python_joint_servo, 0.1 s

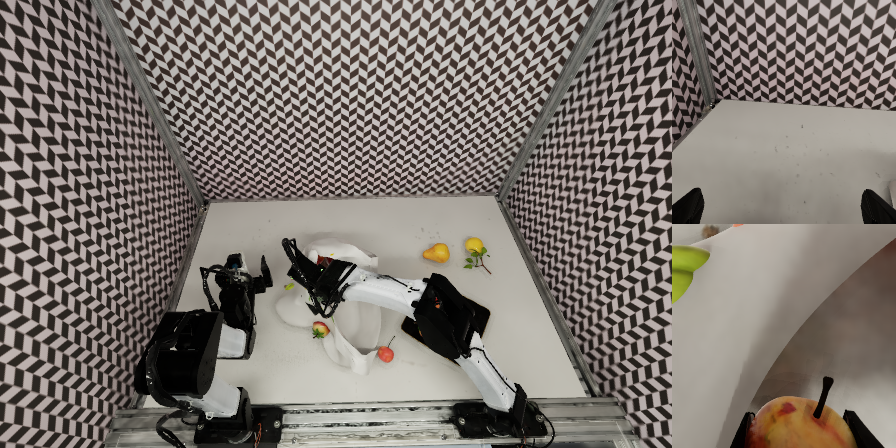R joints 57 132 107 -47 11 17, 306 116 49, 33 14 -93, 60 -80 9, 51. L joints -2 90 13 72 -9 -1, 373 321 142, 99 12 -10, 12 -99 1, 92. Camera -108 65 889, 63 0 -77, -2 -100 -2
right.servo_j([0.999, 2.302, 1.876, -0.821, 0.189, 0.296])
right.gripper.move(0.051)
left.servo_j([-0.031, 1.564, 0.226, 1.251, -0.157, -0.015])
left.gripper.move(0.092)

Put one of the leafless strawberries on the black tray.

right.servo_j([1.001, 2.242, 1.893, -0.861, 0.189, 0.281])
right.gripper.move(0.011)
